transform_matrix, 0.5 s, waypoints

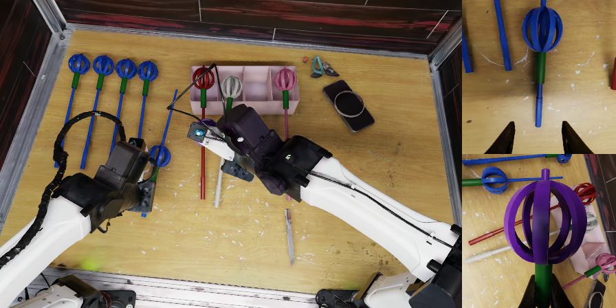R 311 -9 190, 56 30 -78, 81 -39 43, 15. L 239 199 87, 36 -6 -93, -15 -99 0, 49. Camera 1 6 846, 40 -2 -92, 0 -100 2
right matrix: 0.178 0.812 0.556 0.311 0.870 -0.394 0.298 -0.009 0.461 0.431 -0.776 0.190; gripper: 0.015
left matrix: 0.922 -0.151 0.357 0.239 -0.140 -0.988 -0.057 0.199 0.361 0.002 -0.932 0.087; gripper: 0.049

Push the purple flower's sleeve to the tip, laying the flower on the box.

right matrix: 0.847 0.253 0.467 0.399 0.245 -0.966 0.079 -0.056 0.471 0.048 -0.881 0.166; gripper: 0.014
left matrix: 0.926 -0.192 0.326 0.228 -0.181 -0.981 -0.064 0.200 0.332 0.000 -0.943 0.081; gripper: 0.050
